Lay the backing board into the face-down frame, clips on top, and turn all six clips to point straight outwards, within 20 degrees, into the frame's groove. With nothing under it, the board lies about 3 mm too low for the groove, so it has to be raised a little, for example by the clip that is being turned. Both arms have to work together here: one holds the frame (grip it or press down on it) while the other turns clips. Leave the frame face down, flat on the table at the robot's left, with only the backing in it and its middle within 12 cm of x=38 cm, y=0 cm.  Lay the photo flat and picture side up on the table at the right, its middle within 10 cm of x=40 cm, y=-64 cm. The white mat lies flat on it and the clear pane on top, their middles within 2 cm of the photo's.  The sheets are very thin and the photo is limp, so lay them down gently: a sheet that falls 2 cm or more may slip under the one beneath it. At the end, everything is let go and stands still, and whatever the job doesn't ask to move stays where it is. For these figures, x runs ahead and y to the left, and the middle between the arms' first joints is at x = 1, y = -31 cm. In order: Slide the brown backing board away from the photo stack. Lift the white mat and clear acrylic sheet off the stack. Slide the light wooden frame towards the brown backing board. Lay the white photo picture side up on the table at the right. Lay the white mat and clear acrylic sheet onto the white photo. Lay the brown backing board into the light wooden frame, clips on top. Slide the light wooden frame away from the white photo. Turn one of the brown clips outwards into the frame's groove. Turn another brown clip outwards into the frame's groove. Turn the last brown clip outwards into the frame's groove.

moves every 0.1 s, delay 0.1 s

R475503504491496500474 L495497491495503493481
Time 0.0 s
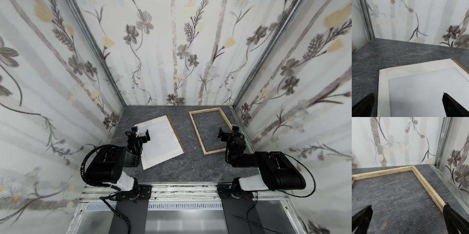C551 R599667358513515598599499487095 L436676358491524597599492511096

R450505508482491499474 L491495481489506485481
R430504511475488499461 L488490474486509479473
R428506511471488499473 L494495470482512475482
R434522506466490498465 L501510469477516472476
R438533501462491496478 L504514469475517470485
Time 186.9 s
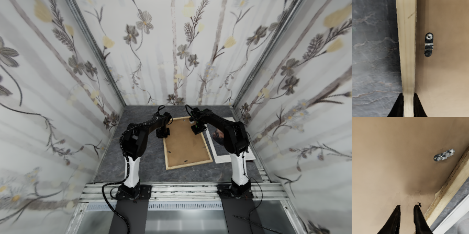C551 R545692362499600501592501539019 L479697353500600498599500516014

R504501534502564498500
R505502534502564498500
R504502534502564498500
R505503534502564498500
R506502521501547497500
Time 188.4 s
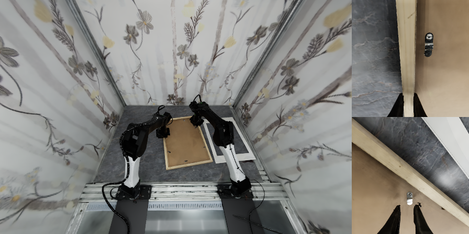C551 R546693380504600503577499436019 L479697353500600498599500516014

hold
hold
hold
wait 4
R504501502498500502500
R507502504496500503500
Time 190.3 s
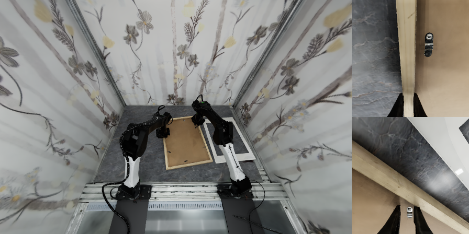C551 R549696383500600501576501435019 L479697353500600498599500516014

R500505494
R501503495
R501502496
R501500498
R502500498
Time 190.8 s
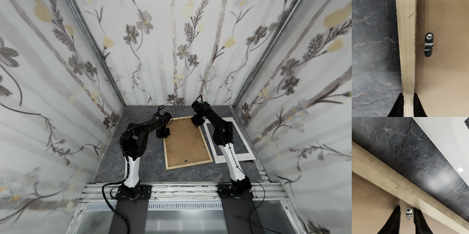C551 R548697383499600499576500435019 L479697353500600498599500516014

R502500498
R501500498
R501500498
R501500498
R501500498
R501500498
R502500499
R501500499
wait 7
R500505500
R500506500
R501506500
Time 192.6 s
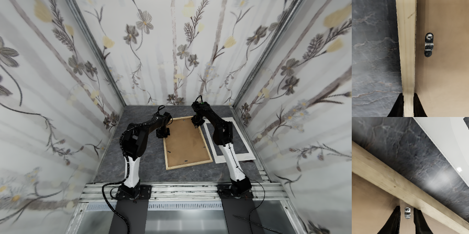C551 R548697382500600499577499436019 L479697353500600498599500516014

R500505501
R500505501500500500482
R500505501500500500482
R499505500500500501493
R499505500500500501493
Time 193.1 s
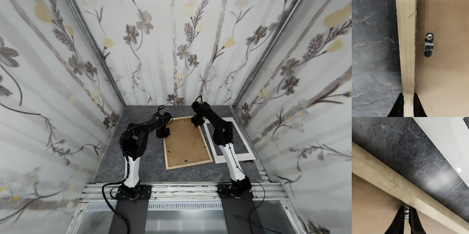C551 R548697382500600499577499436008 L479697353500600498599500516014

R499504500500500501493
R499505500
R499504500
R499504500
R499504500
R500500500
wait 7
R500497500500492500493
R500495500500484500493
R501495500500465500493
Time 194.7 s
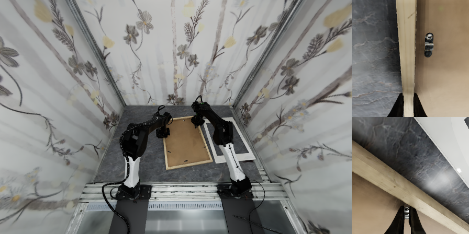C551 R548697382500600499579499438008 L479697353500600498599500516014

R501495500500449500493
R500495500500437500493
R500495500500431500493
R500495500500428501493
R500495500500426501493
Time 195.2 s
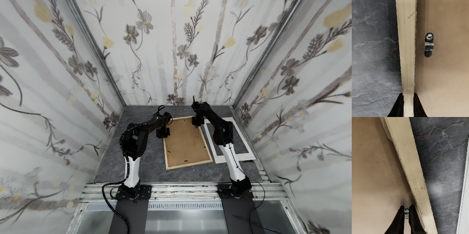C551 R549697382501600499600499496008 L479697353500600498599500516014

R500495500500425501493
R500495500499425501493
R499495500499445501493
R499495500499466502493
R499495500500482502493
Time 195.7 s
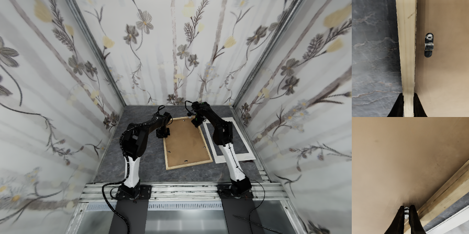C551 R549697382501600499572500569008 L479697353500600498599500516014

R499495500500491502493
R499495500500496502493
R499495500
R500495500
R500495500
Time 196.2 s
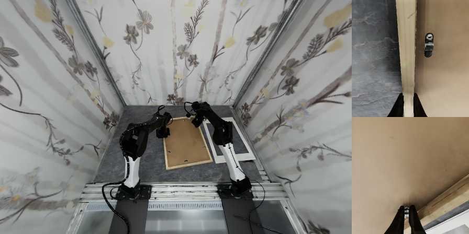C551 R549697382501600499564500577008 L479697353500600498599500516014

R500496500
R500496500
R500496500
R500496500
R500496500
R500496500
R500496500
R500496500
R500496500
R499496500
R499496500
R499496501
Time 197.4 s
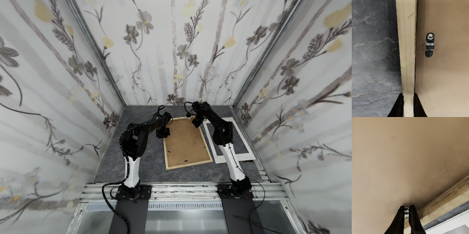C551 R549697382500600498564501577008 L479697353500600498599500516014

R499497501
R499497501
R499497501
R499497501
R499497501
R499496501
R499496501
R499496501
R499496501
R499496501
R499496501
R499497501
R499497501
R499497501
R499498501
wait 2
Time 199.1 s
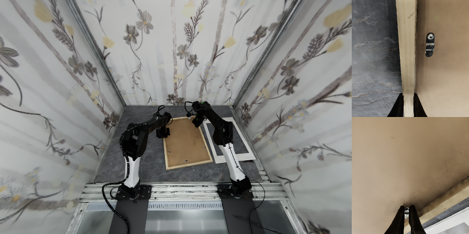C551 R549696382500600498564501577008 L479697353500600498599500516014

hold
R499502501
R499504501
R499504501
R499504501
R499504501
R499504501
R499504501
R499504501
R499504501
R499504501
R499504501
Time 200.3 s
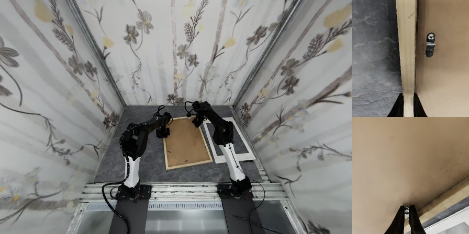C551 R549696382500600498564501577008 L479697353500600498599500516014

R499504501
R499503502
R499502502
R499502502
R499502502
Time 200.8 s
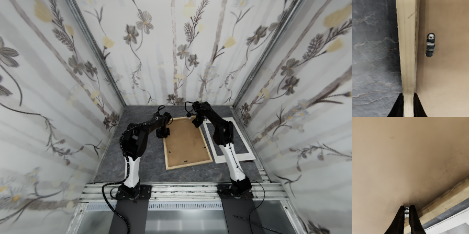C551 R549697382500600498565502576008 L479697353500600498599500516014

R499502502
R499502502
R500502501
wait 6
R501501500500492499493
R500501500500484499493
R501501500500477499493
R501501500500473499493
R501501500500472499493
R501501500500471499493
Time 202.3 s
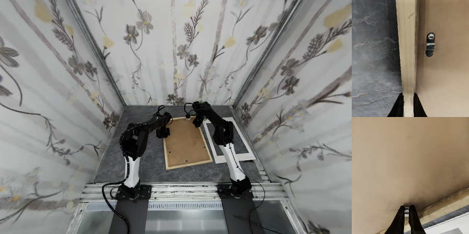C551 R549697382500600498549502587008 L479697353500600498599500516014

R501501501500466499493
R501501501500460499493
R501501501500456500493
R501502501500454500493
R500501501499466500493
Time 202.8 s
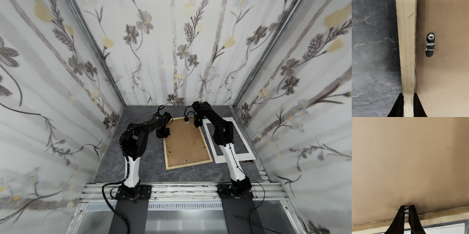C551 R549697382500600498509502600008 L479697353500600498599500516014

R499502501499478500493
R499502500499488500493
R500503500499493500493
R500504500499496500493
R500504500
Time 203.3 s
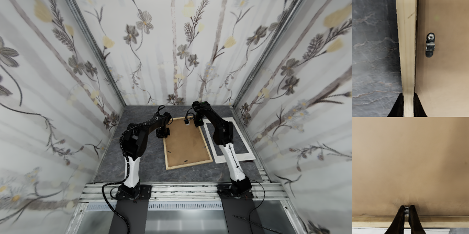C551 R549696382500600499486501599008 L479697353500600498599500516014

R500503500
R500503500
R500503499
R500503499
R500503499
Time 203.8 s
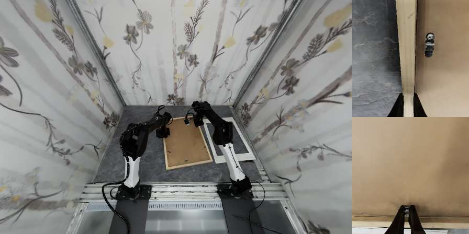C551 R549696382500600498483502599008 L479697353500600498599500516014

R500503499
R500503499
R500503499
R500503499
R500503499
R500503499
R500502499
R501502499
R501502499
R501502499
R500502499
R500502499
hold
hold
R501501499499500500514
R501501499499500500512
R500501499499500500510
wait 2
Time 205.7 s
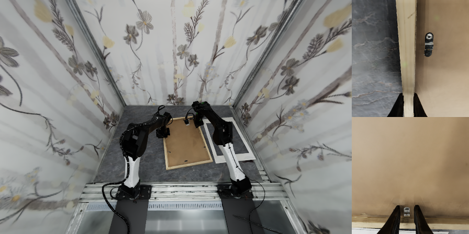C551 R549697382500600498484502599019 L479697353500600498599500516014

hold
R497494491
R494488484
R486487463500500499500
R478487445
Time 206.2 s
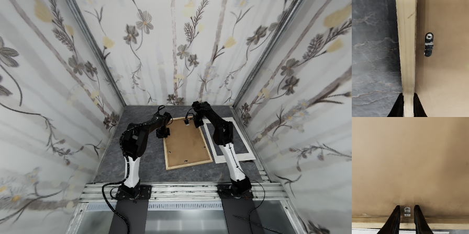C551 R549697381500600498485502599019 L479697353500600498599500516014

R468486433
R460484426 L501500503
R457486422498498502500 L503500505502496499490
R462485436503500503500 L503500505502496499490
R471483447507502504500 L502500505502496500490
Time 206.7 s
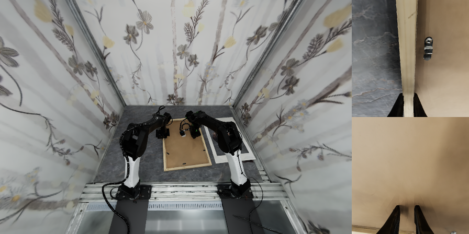C551 R539696353505600493481508598020 L478697351499600496599502512014

R474485448506502504500 L502500505502496499490
R476486449506501504500 L502500505502496499490
R475487448506499504500 L502500505502496499490
R477489447506498504500 L503500505502496500490
R478490446505498505500 L503500505502496500490
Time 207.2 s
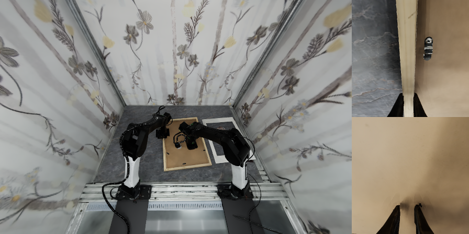C551 R530695329505600495479506598020 L478697351499600496599502512014

R479491447505498505500 L502500505502496499490
R479491447505499505500 L501500505502496499490
R484491465504500505500 L502500505502496500490
R490490484504502504500 L503500505502496499490
R495491499503503504500 L502500505502496499490
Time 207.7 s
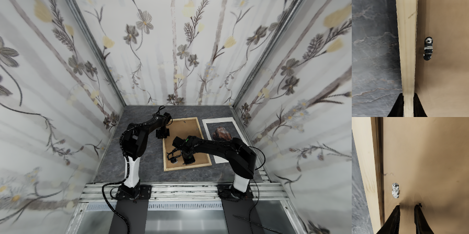C551 R523696308505600497473505596020 L478697351499600496599502512014

R499491503503502504500 L502500505502496500490
R499491503503501504500 L503500505502496500490
R499491502503500503500 L502500505502496499490
R499491501503500503500 L501500505502496499490
R500494501 L502500505502496500490
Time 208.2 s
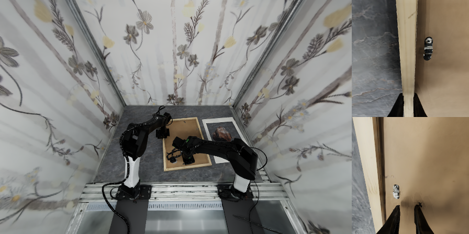C551 R522694308502600498475502597020 L478697351499600496599502512014

R501498500 L503500505502496500490
L502500505502496499490
L501500505502496499490
L502500505502496500490
L502500505502496500490
L502500505502496499490
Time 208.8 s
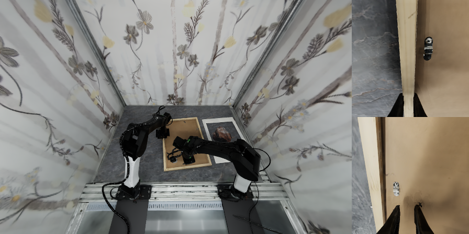C551 R522693308501600499475501597020 L478697351499600496599502512014

L502500505502496499490
R496501496 L502500505502496499490
R492501492 L502500505502496500490
R488502488 L502500505502496500490
R485502486 L503500505502496499490
R488502491 L502500505502496499490
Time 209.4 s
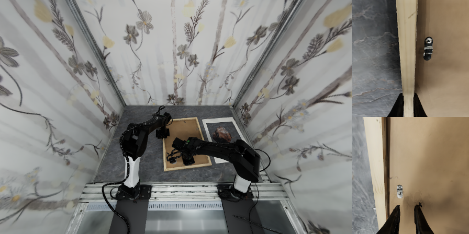C551 R521693306501600500475500597020 L478697351499600496599502512014

R488503494 L502500505502496499490
R488503495 L503500505502496499490
R487504495 L503500505502496500490
R489507496 L502500505502496500490
R492509499 L502500505502496499490
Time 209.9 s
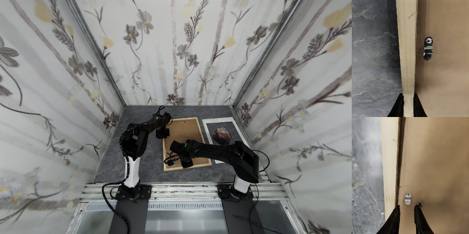C551 R519693303501600500475500597020 L478697351499600496599502512014

R493511501 L502500505502496499490
R494512500 L502500505502496499490
R495511500 L502500505502496500490
R497510499 L502500505502496500490
R498509498 L503500505502496499490
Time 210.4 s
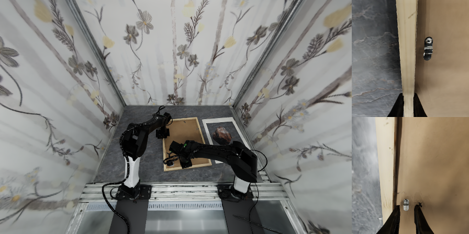C551 R517695303500600501476499597020 L478697351499600496599502512014

R499508498 L502500505502496499490
R499508498 L502500505502496499490
R500508497 L503500505502496500490
R499507498 L503500505502496499490
R499503498 L502500505502496499490
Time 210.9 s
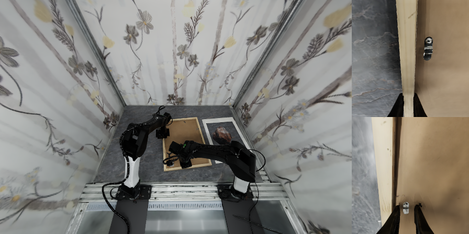C551 R517696303501600500476500597020 L478697351499600496599502512014

R498501499 L502500505502496500490
L503500505502496500490
L502500505502496499490
L501500505502496499490
R499501500 L502500505502496499490
L502500505502496500490
L502500505502496500490
L502500505502496499490
R500506500 L502500505502496499490
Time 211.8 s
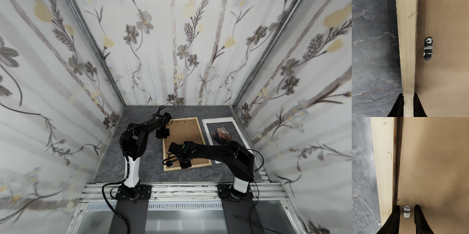C551 R517697303501600500476500597020 L478697351499600496599502512014

R500508500 L502500505502496499490
R500509500 L503500505502496499490
R502509499 L503500505502496500490
R503509498499500499480 L502500505502496500490
R503509498499500499480 L502500505502496499490
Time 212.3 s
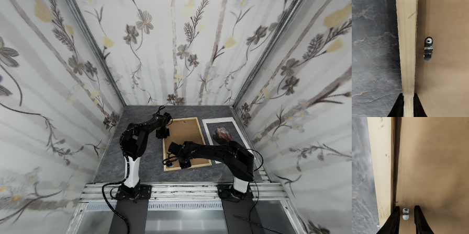C551 R516698303501600500476500597014 L478697351499600496599502512014

R504509498499500499493 L502500505502496499490
R504509498499500499493 L502500505502496499490
R504509498499500499493 L502500505502496499490
R504509498 L503500505502496500490
R504508498 L503500505502496499490
R504508498 L502500505502496499490
R504507498 L502500505502496499490
R500500500500500500493 L503500505502496499490
L502500505502496500490
L503500505502496499490
L502500505502496500490
L502500505502496499490
L502500505502496499490
L502500505502496499490
L502500505502496500490
L503500505502496499490
L502500505502496499490
L502500505502496499490
L502500505502496499490
R500499501500508500493 L503500505502496499490
R500498502500516500493 L503500505502496500490
R500498502500534500493 L503500505502496499490
R499498502500548500493 L502500505502496499490
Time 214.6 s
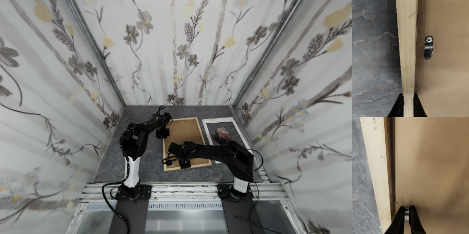C551 R516698303501600500484500599008 L478697351499600496599502512014

R499498502500559500493 L502500505502496500490
R499498502501564500493 L503500505502496499490
R499498502501567500493 L502500505502496499490
R498498502501568500493 L502500505502496499490
R499498503501561499493 L502500505502496500490
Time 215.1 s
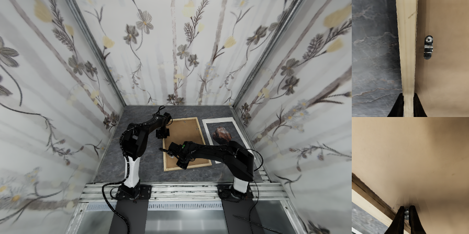C551 R516698303501600500551499586008 L478697351499600496599502512014

R499498503501554499493 L503500505502496499490
R499498502501548499493 L502500505502496499490
R499498502501545500493 L502500505502496500490
R499498502501543500493 L503500505502496500490
R498498502501541500493 L502500505502496499490
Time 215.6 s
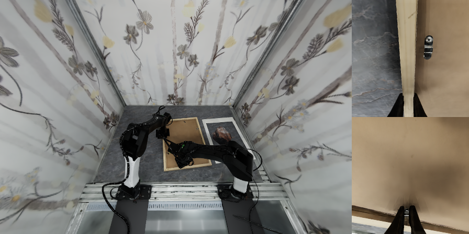C551 R516697303502600500591498541008 L478697351499600496599502512014

R499498502501530500493 L502500505502496499490
R499499502501520500493 L502500505502496499490
R498498502501511500493 L503500505502496499490
R498499502500506500493 L502500505502496499490
R498498501500504500493 L502500505502496500490
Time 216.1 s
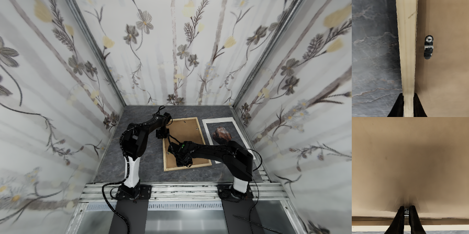C551 R516697303502600500599498514008 L478697351499600496599502512014

R498498501 L502500505502496500490
R498499502 L502500505502496499490
R499499502 L502500505502496499490
R499499501 L502500505502496499490
R498499501 L502500505502496499490
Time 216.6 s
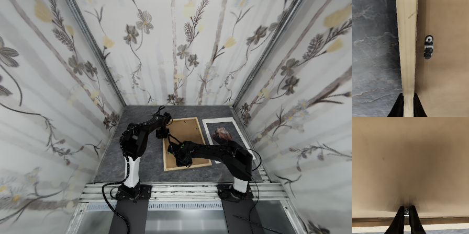C551 R516697303503600500599497511008 L478697351499600496599502512014

R498499501 L503500505502496500490
R499499501 L503500505502496499490
R499499501 L502500505502496499490
R499499501 L502500505502496499490
R499499501 L503500505502496499490
R499499501 L502500505502496499490
L502500505502496500490
L503500505502496500490
R500499501500500500514 L503500505502496499490
R500499501500500500509 L502500505502496499490
R500499501500500500506 L502500505502496499490
R504501498 L502500505502496500490
R506502497 L503500505502496499490
R505502497 L502500505502496499490
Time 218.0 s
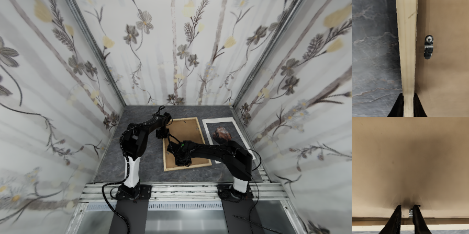C551 R514697304501600501599499511016 L478697351499600496599502512014

R506502498 L502500505502496499490
R505493498 L503500505502496499490
R505485498 L503500505502496499490
R502477499 L501499502502499499490
R498471502 L500499500502501499490
R492472508 L486499497
R488476513 L471499495
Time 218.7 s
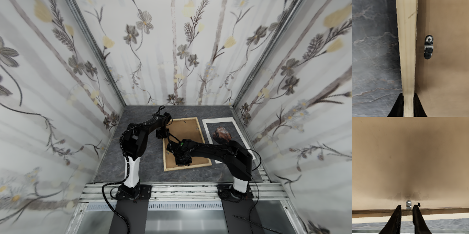C551 R515693303504600499599496511016 L478697351499600496599501512014

R483483519 L458499493502502500490
R481493523 L447499492
R482502524 L443499491500503502490
R483503524499498497500 L442499491500503503490
R482501523499498498505 L442499490500504504490
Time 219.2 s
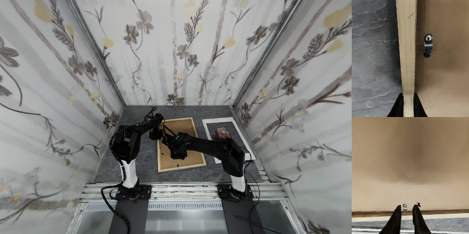C551 R506688312501600500600499509016 L465697349503600498599497514014

R482500523500499499505 L443498489500505504490
R483502521499499499510 L443498489500505504490
R485504520499500499508 L442498489500505504490
R500500500500500500500 L500500500500500500490
R500500500 L500500500
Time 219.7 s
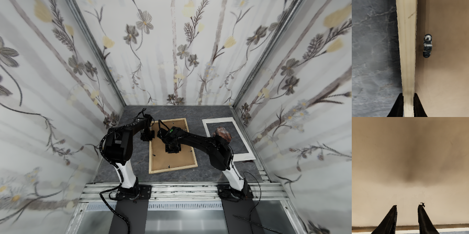C551 R498690321501600500600499508028 L451697347504600498599496514014

R502498498 L507499501
R494490503502500503500 L505498502
R494492503502500503500 L505498502
R495493502 L505498502
R495493502 L505498502
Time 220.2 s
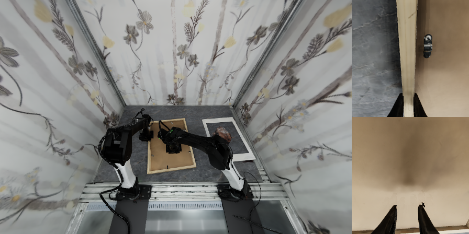C551 R500691321503600499600497508028 L450697347503600498599497513014

R495493502 L506498502
R495493502 L505498502
R496493502 L505498502
R497495501 L505498502
R498495501 L505498502
R499496500 L506498502
R499496500 L506498502
R499494500500500501508 L505495502
R500492500500500501508 L505492502
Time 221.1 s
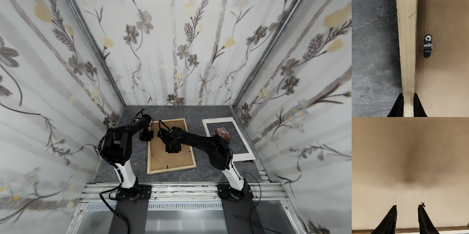C551 R499690321501600500600499508030 L450697347503600498599497513014

R500492500 L505492502
R501493500 L505492502
R501495501 L493492499
R501497501 L481493497
R500500502 L470493494500501500490
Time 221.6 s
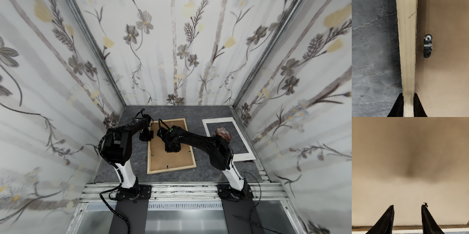C551 R497688322499600501600501508036 L449697346503600498599497513014

R501503503 L460493492
R501507504498500497500 L456493491
R502511504497500496500 L456494490501504501490
R502516504497500495500 L456494490502506502490
R503521503496499495500 L456494490502507502490
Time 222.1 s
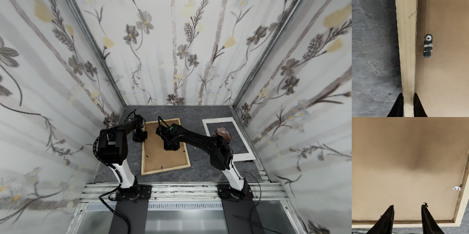C551 R495683324496600504600504508036 L437697344505600496599496516014

R504524503496499494500 L457494491503507503490
R504523504496499494500 L460494492503506503490
R504520504496500495500 L467494494503506503490
R504519504496500495500 L470495495503506504490
R505520503496500495500 L473495496503506504490
